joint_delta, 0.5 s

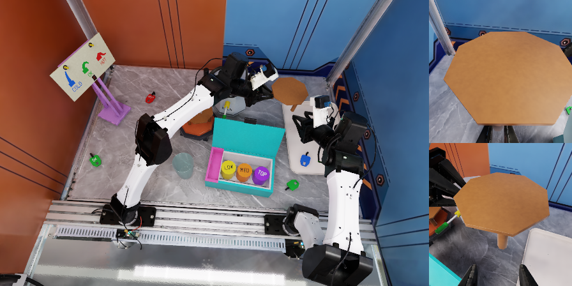R joints -14 53 50 -26 -34 -16, 309 -286 278, 85 37 -38, 39 -92 0, 38. L joints -42 133 132 -28 36 17, 406 -186 265, 15 -91 -40, -99 -16 1, 12. Camera -141 -9 913, 46 1 -89, 6 -100 2

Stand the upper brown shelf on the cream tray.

R537556481603540533499 L500500500501500500488
